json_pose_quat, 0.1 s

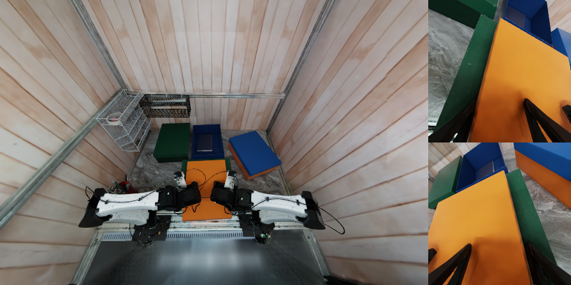R 165 -102 154, 75 19 -64, -8 -92 -37, 90. L 155 83 152, 69 -13 -71, 21 -91 37, 75. Camera -118 -50 874, 64 -1 -77, -1 -100 0
{"right": {"position": [0.165, -0.102, 0.154], "rotation": [0.158, -0.898, 0.115, -0.395], "gripper": 0.090}, "left": {"position": [0.155, 0.083, 0.152], "rotation": [0.136, 0.910, 0.168, 0.354], "gripper": 0.075}}

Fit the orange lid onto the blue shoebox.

{"right": {"position": [0.162, -0.076, 0.164], "rotation": [0.219, -0.890, 0.135, -0.376], "gripper": 0.091}, "left": {"position": [0.152, 0.058, 0.161], "rotation": [0.196, 0.904, 0.184, 0.332], "gripper": 0.074}}
